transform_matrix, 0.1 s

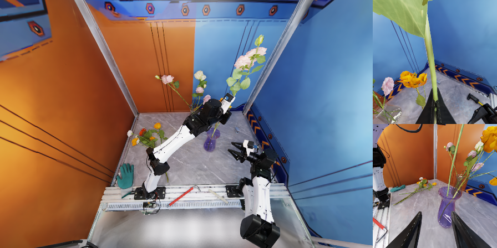R 198 -219 252, 57 82 -1, 82 -57 1, 55. L 320 -176 451, 60 -78 -19, -80 -60 -7, 4. Camera -133 59 878, 64 -1 -77, -2 -100 -1
right matrix: 0.004 0.820 0.572 0.198 0.015 -0.572 0.820 -0.219 1.000 0.006 -0.015 0.252; gripper: 0.055
left matrix: 0.062 -0.795 0.603 0.320 -0.190 -0.603 -0.775 -0.176 0.980 -0.066 -0.188 0.451; gripper: 0.004

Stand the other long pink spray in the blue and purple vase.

right matrix: 0.003 0.821 0.571 0.198 0.016 -0.571 0.821 -0.219 1.000 0.006 -0.015 0.252
left matrix: 0.046 -0.790 0.612 0.326 -0.191 -0.608 -0.771 -0.180 0.981 -0.081 -0.178 0.422; gripper: 0.000
